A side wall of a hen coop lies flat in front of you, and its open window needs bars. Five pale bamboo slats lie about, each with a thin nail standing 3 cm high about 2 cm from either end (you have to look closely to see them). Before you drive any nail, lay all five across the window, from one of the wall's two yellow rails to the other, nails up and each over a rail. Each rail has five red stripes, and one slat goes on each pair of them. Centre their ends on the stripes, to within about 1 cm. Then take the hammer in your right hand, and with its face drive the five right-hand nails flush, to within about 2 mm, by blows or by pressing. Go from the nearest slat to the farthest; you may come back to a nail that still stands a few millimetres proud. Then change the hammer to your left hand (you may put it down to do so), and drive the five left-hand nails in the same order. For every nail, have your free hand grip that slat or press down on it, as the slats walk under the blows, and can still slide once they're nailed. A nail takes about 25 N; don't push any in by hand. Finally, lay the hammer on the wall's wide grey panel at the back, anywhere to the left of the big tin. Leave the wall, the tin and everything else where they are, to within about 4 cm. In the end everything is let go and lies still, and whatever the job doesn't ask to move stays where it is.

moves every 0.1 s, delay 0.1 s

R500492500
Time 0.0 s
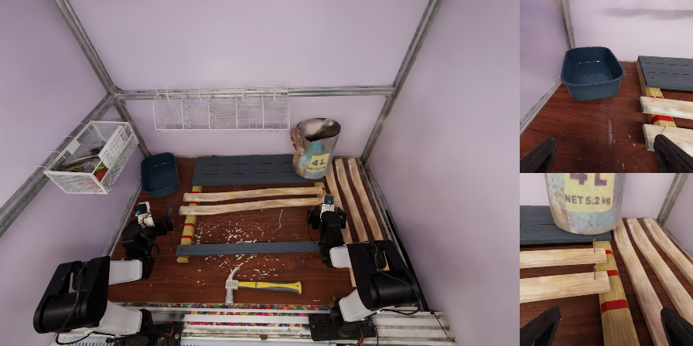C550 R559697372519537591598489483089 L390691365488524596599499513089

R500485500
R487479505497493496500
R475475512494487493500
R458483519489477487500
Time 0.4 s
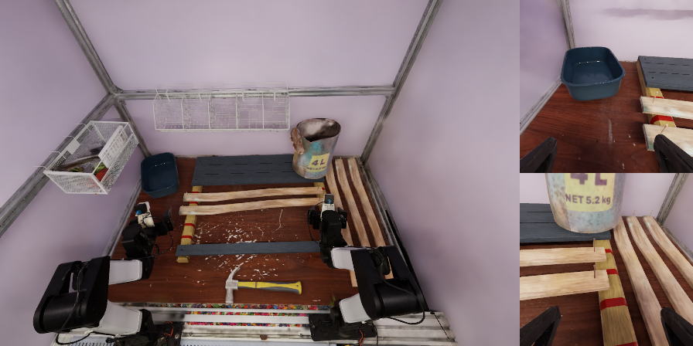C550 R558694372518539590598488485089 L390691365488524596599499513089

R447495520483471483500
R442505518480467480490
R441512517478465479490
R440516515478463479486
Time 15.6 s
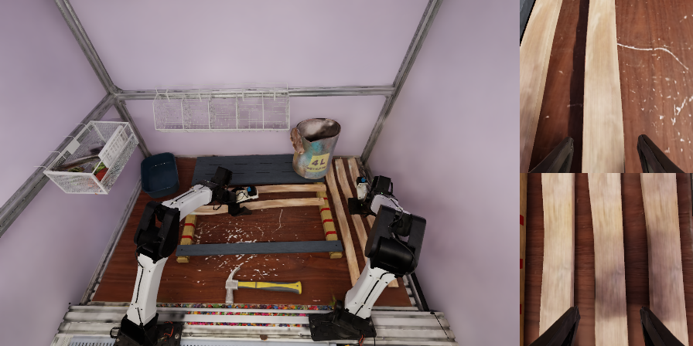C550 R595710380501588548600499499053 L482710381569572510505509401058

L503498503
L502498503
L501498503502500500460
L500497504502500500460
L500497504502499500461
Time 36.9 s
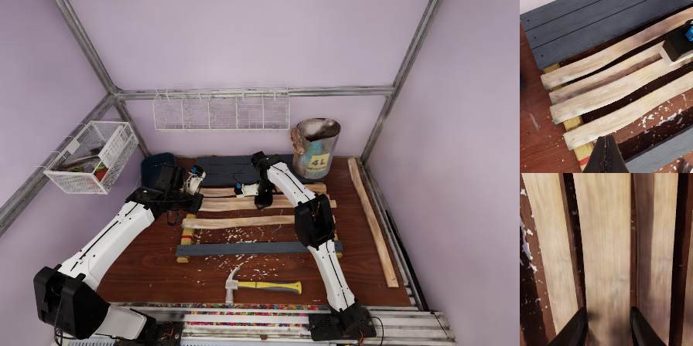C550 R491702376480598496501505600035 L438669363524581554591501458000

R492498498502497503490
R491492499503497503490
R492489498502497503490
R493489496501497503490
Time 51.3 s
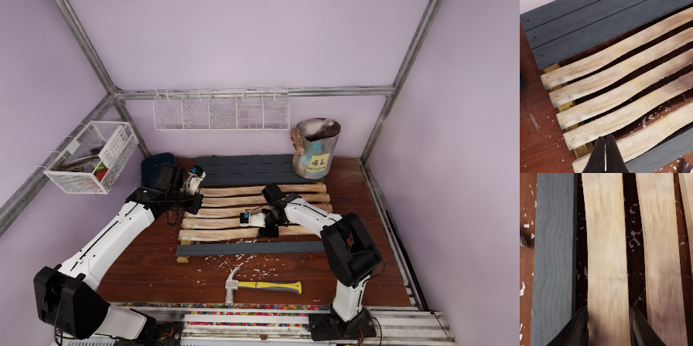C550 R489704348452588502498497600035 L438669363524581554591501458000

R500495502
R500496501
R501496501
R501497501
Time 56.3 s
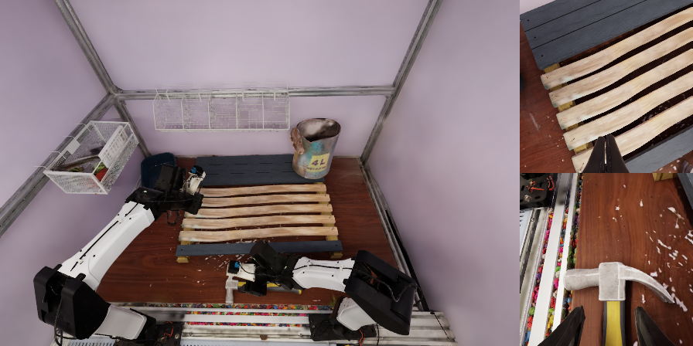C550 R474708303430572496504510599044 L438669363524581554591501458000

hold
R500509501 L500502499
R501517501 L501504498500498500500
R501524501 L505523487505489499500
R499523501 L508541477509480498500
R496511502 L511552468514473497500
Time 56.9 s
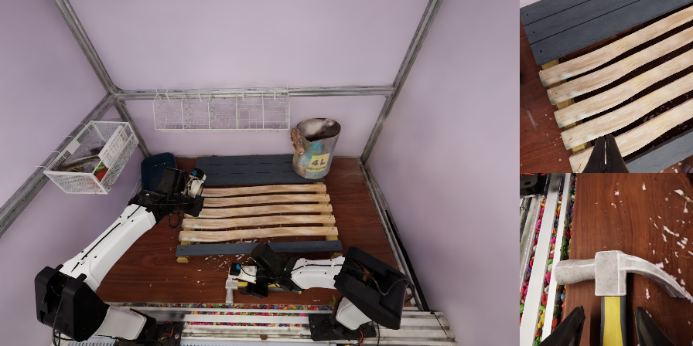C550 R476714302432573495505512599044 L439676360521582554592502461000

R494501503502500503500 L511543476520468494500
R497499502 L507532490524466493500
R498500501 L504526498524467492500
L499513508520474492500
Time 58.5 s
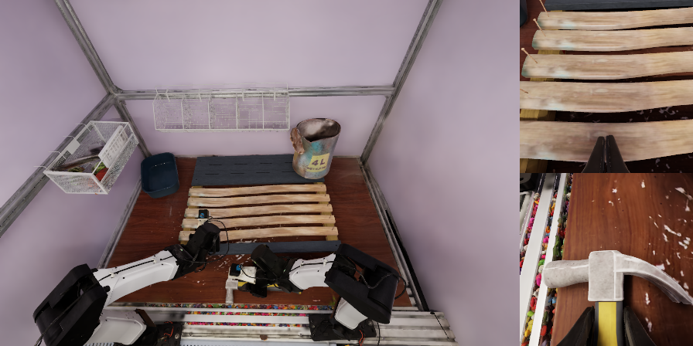C550 R475716303430572496505510599024 L444701347499566575600502500000

R496456499
R499443506506500504490
R499432512511500509490
R514431522520501513490
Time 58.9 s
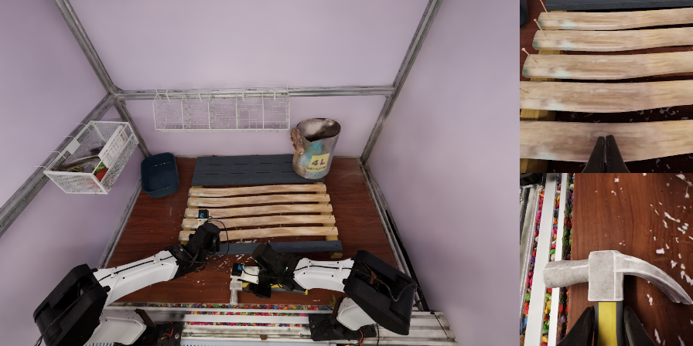C550 R479711302436577496507512599024 L444701347499566575600502500000

R528435530527501514490
R544442538534502514490
R554451538537502512490
R559459537539500509490
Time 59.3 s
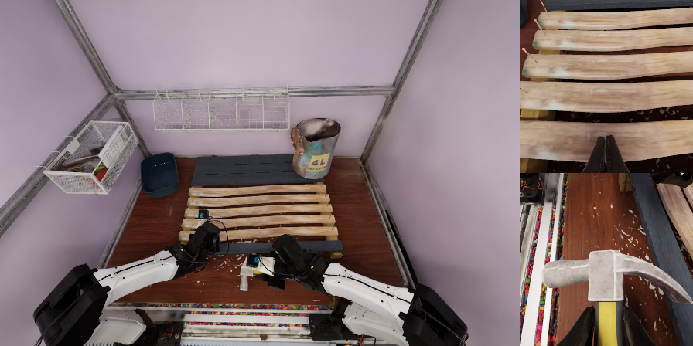C550 R492696310429569516513490599024 L444701347499566575600502500000

R558459535540497507490
R555459533541494505490
R552459531543490503490
R551460529544488500490
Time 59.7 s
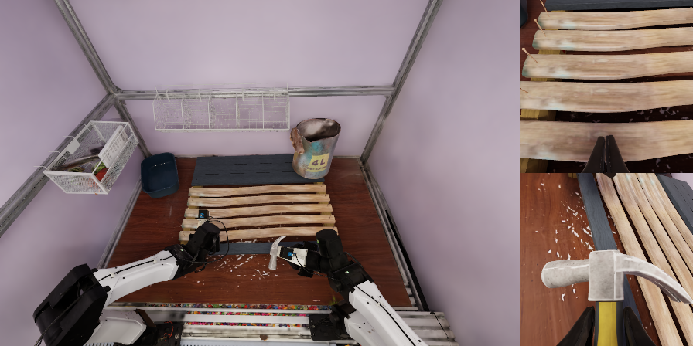C550 R517690324434559545526461588024 L444701347499566575600502500000

R550461528546486497490
R547458527548485494490
R547455528549486491490
R548446531553488487490
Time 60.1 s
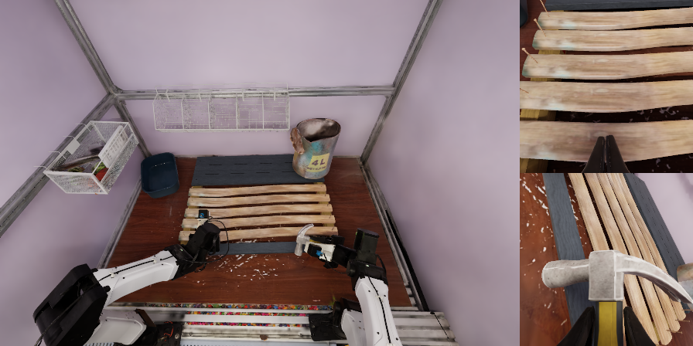C550 R542691334440548564527437573024 L444701347499566575600502500000

R552437535556490484490
R555433536557492480490
R557436535555494479490
R546449528547494480490
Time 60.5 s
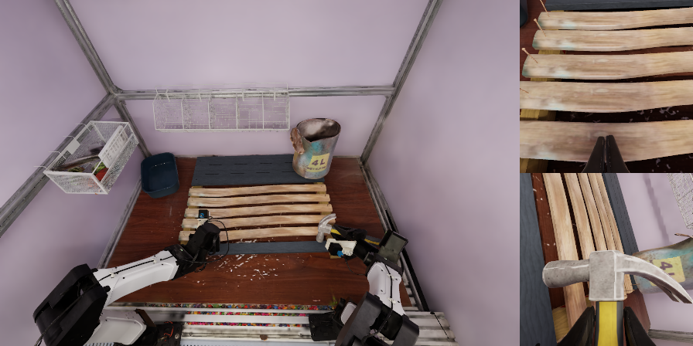C550 R563685344450529581520412544024 L444701347499566575600502500000

R534459522541493481490
R514471512530491486490
R501479504522490489490
R496477500517491491490
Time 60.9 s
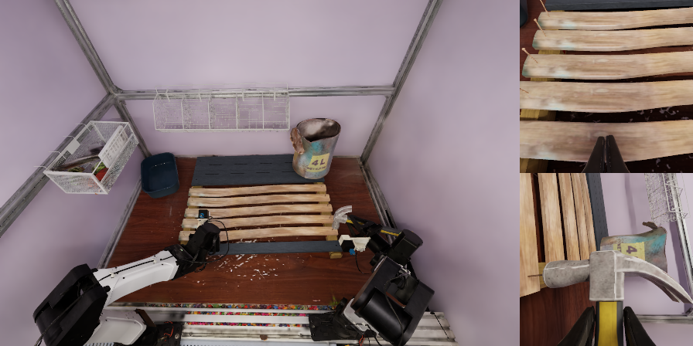C550 R573684350453516587512404524024 L444701347499566575600502500000

R495476499514492492490
R496478498511493494490
R496481498509494495490
R497483498507494496490
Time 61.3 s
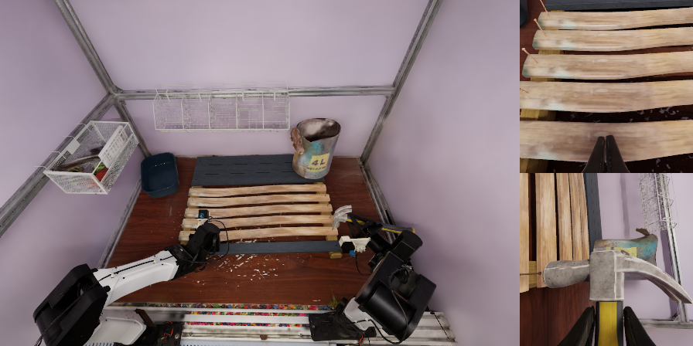C550 R572682350451511587507402516024 L444701347499566575600502500000

R497485499506495496490
R498486499506496497490
R500488501505497496490
R501489501504498497490
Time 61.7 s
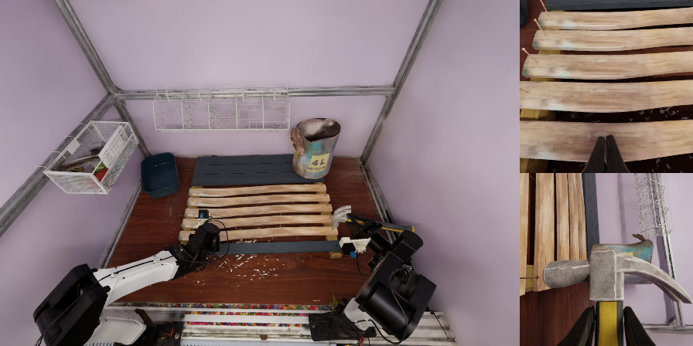C550 R571680349448509585506401513024 L444701347499566575600502500000

R502493502502500498490
R502496502
R501498501
R502499501
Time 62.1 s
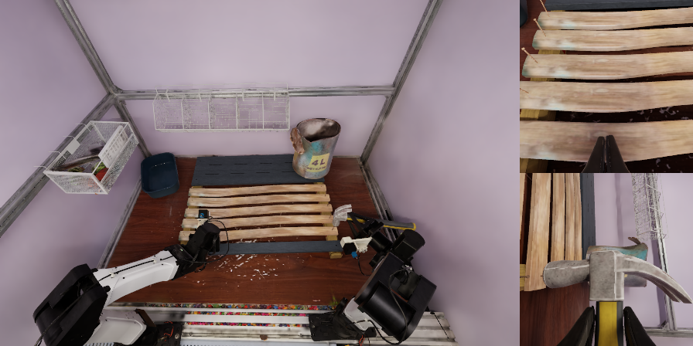C550 R571678350447507584503401511024 L444701347499566575600502500000

R502500501
R502501501
R502501501
R502501501
R502501501
R501501501
hold
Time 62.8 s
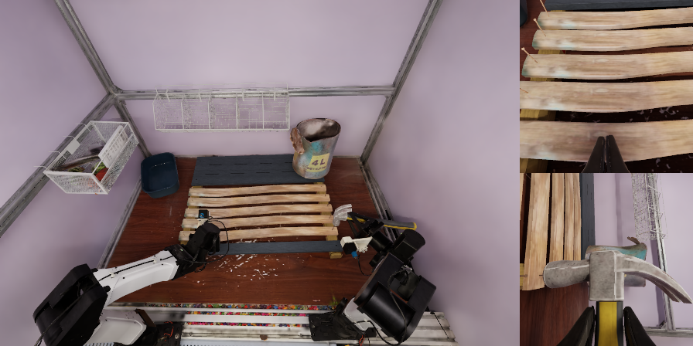C550 R571677350447507584503401510024 L444701347499567575600502500000

hold
hold
hold
hold
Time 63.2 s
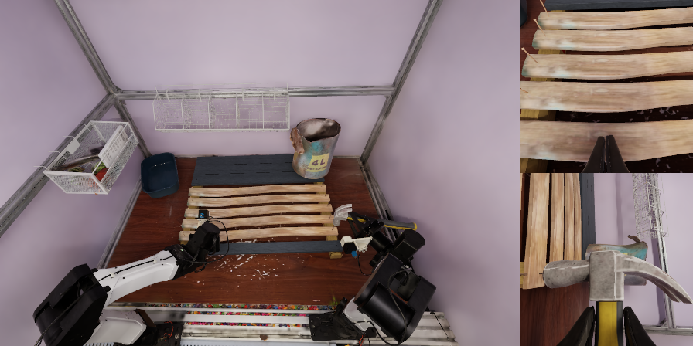C550 R572678350448508585503401511024 L444701347499567575600502500000

R500505501 L500507500
R500510502 L500514501
R500515501 L500520498498500500500
R499519501 L500523498497500501500
R498521499 L499523494495501502500
R496522498 L497522491494501503500
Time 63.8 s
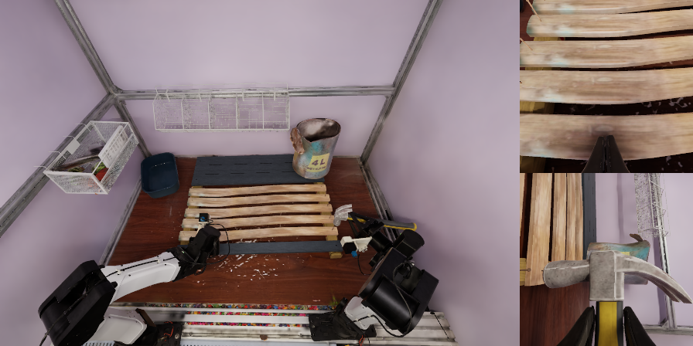C550 R573680351448507585502401510024 L442706346498569573600504499000

R496524497 L495525487491502504500
R496525497 L492532482488502506500
R496531496495502505490 L488540474484503508500
R495537494491504508490 L484548468480503510500
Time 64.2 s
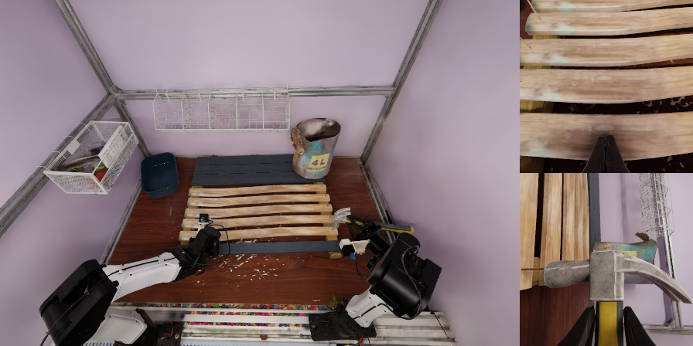C550 R573685351447506584502400509024 L442707346498568573600504499000

R493551490482508513490 L484548468480503510500
R492565486475511517490 L484547468480503510500
R492569486473512518490 L484547468480503510500
R493572486473512518490 L484547469480503510500
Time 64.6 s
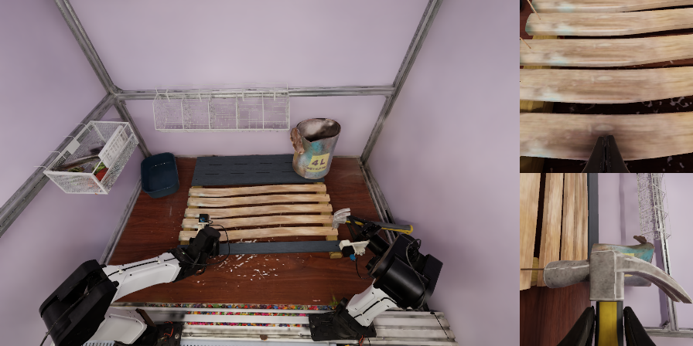C550 R573685351446505584501400507024 L442707346498568573600503499000

R492574485472512518490 L484547469480503510500
R491576484470513519490 L484547469480503510500
R491575483470513519490 L484547469480503510500
R489576481470512518490 L484547469480503510500
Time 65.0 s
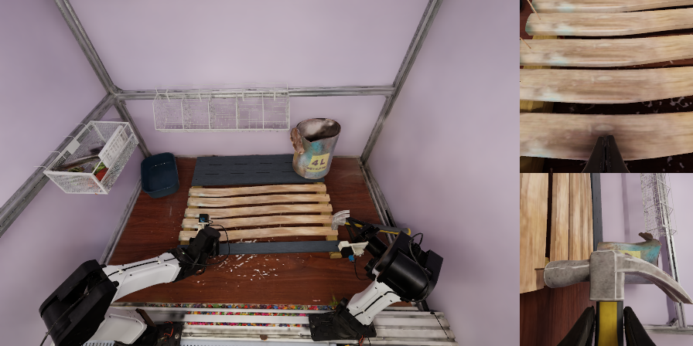C550 R573690351448507585504401510024 L442707346498568573600503499000

R488576480470512518490 L484547469480503510500
R487576479469512518490 L484546469480503510500
R485579476467512519490 L484547469480503510500
R483581473465513520490 L484547468480503510500
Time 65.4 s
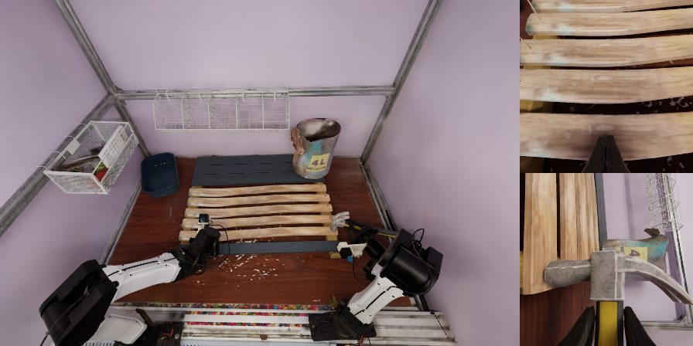C550 R573693351450508586506401513025 L442707346498568573600503499000

R482579473465512520490 L484547469480503510500
R482579473465512520490 L484547469480503510500
R483576474466512520490 L484547469480503510500
R484574476467511520490 L484547468480503510500
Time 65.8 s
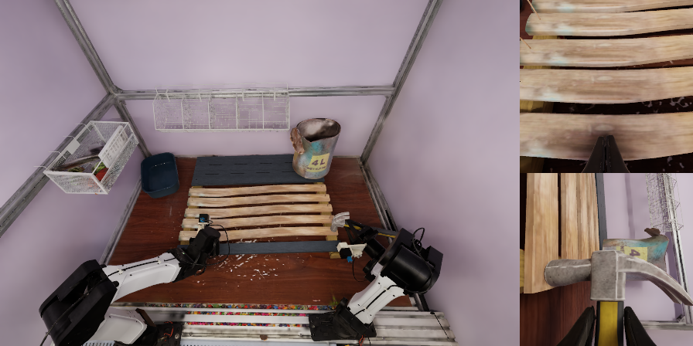C550 R574693351450508586505401512025 L442707346498568573600503499000

R487560481474509516490 L484547469480503510500
R490546487481507512490 L484547469480503510500
R492530491488504508490 L490533480486502507500
R494516495494501504490 L497519491493501503500
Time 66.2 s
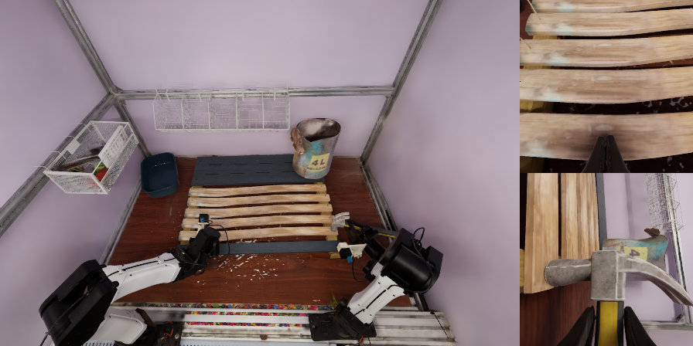C550 R573693351450508586505401512025 L442707346498568573600503499000

R494500496498499501490 L501503499498500501500
R494484496502496499490 L504487507503499498500
R494474497502497499490 L505482507502500498500
R495467497502497498490 L505477506
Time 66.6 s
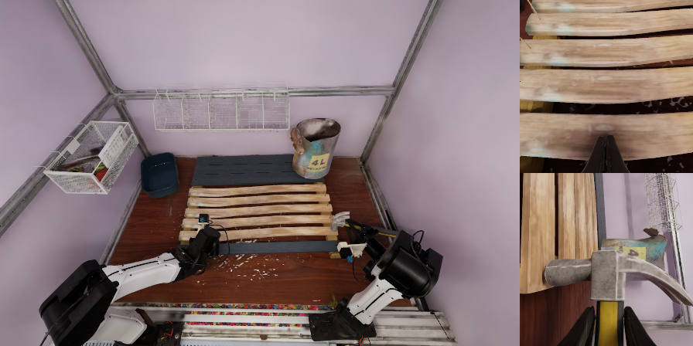C550 R574689351450507586503401510025 L442706346498568573600504499000

R494474497500497501490 L505478506503500498500
R494484496497497503490 L504484505
R494499497495497505490 L503492504
R495505497495498505490 L503494504
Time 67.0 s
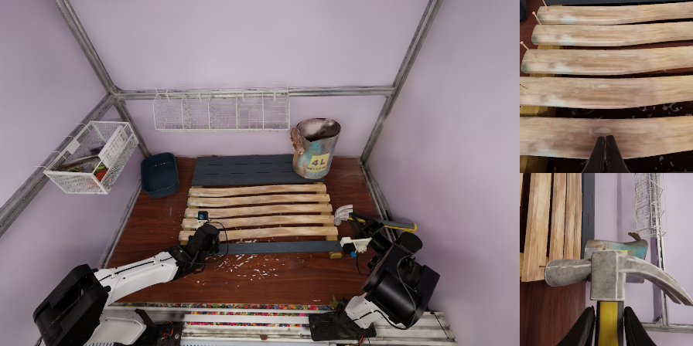C550 R573680351450506586500400507025 L443702346499567574600502499000

R496505498497498503490 L503493504
R496504498 L503493504
R496503498 L503495503
R496502498 L502497502
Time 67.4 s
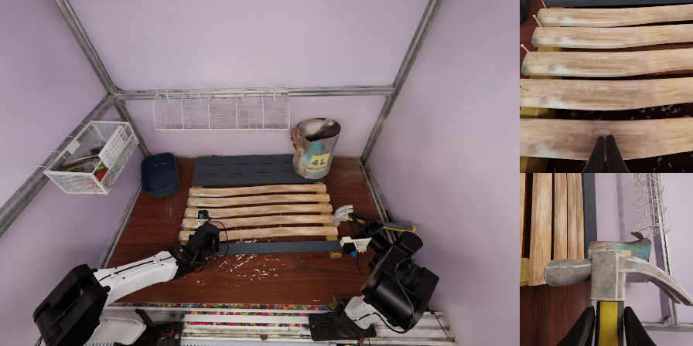C550 R573681351449507586504401511025 L443701347499567574600502499000

R497501498
R497501499
R497501499
R498501499
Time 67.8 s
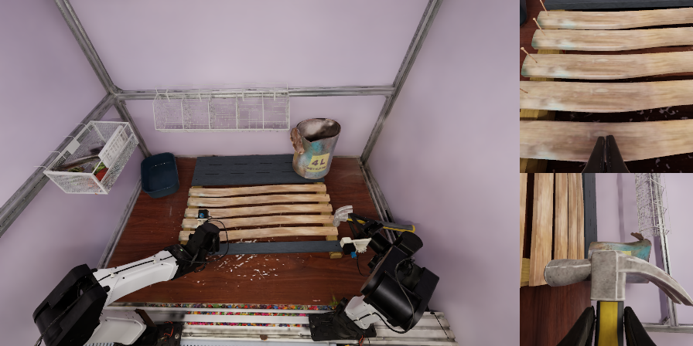C550 R573681350449507586503401510025 L444701347499567575600501500000

R498501499
hold
hold
hold
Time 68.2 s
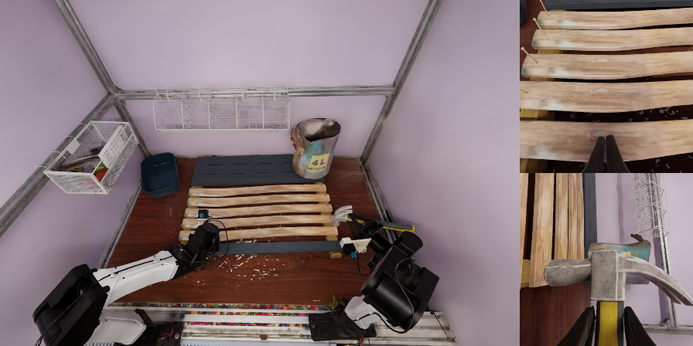C550 R572681350448507585503401510025 L444701348499566575600501500000

R499498503 L499498503
R499494506500499500490 L499495507
R499493529500495499490 L500495528
R501493550501492498490 L499498548
R505500547500494498490 L499509542
R508510531 L503516524498503500500
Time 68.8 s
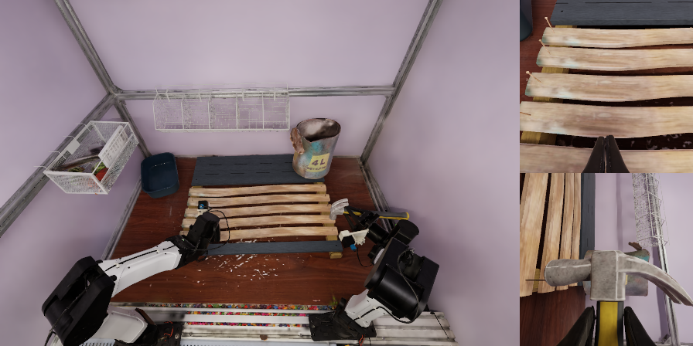C550 R570679359440507579500400509025 L442698357496565576600502504000

R508509512499503500490 L506514506499505499500
R508505506500503499490 L507508502499504499500
R508501506501504498490 L506506500499504498500
R507498505501504498490 L505506499499503499500
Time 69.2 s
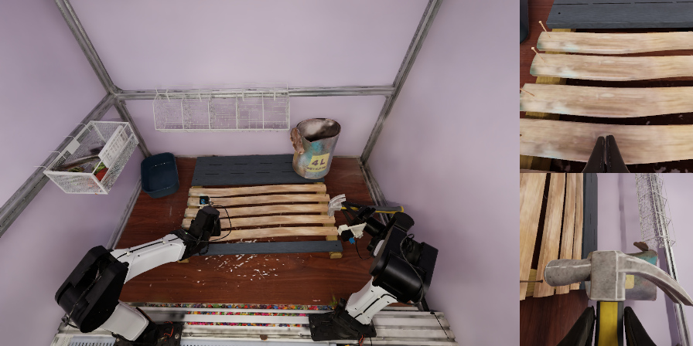C550 R570682363438508578501401511025 L442700361496566575600502503000

R507498505501503498490 L505506499499503499500
R508498505501504498490 L505506499499503499500
R507498505501503499490 L503507499
R505500504 L502506498
